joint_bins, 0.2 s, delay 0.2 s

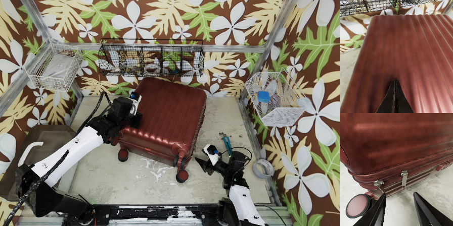R joints -12 51 9 10 -54 -27, 247 -213 110, 65 69 -32, 73 -68 0, 51. L joints -34 85 79 -32 -9 -7, 382 89 258, 72 -28 -63, -37 -93 0, 0. Camera -110 -55 899, 62 0 -79, 0 -100 1

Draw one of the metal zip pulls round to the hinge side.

128 128 129 127 128 99 117 128 128 128 128 128 128 2
